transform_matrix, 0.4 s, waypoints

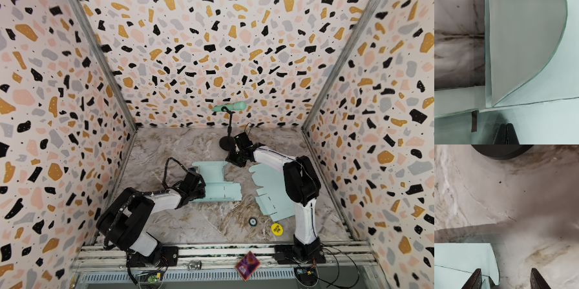R 439 -39 62, 36 39 -85, -16 -87 -46, 43. L 286 123 16, 50 -31 -81, 0 -93 36, 0. Camera -129 63 868, 65 -3 -76, -2 -100 2
right matrix: 0.920 -0.165 0.355 0.439 -0.305 -0.870 0.387 -0.039 0.245 -0.465 -0.851 0.062; gripper: 0.043
left matrix: 0.867 0.000 0.499 0.286 0.179 -0.933 -0.312 0.123 0.466 0.360 -0.809 0.016; gripper: 0.000

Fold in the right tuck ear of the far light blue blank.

right matrix: 0.905 -0.142 0.400 0.445 -0.346 -0.794 0.500 -0.022 0.247 -0.591 -0.768 0.062; gripper: 0.044
left matrix: 0.891 0.012 0.454 0.276 0.168 -0.937 -0.305 0.126 0.422 0.348 -0.837 0.007
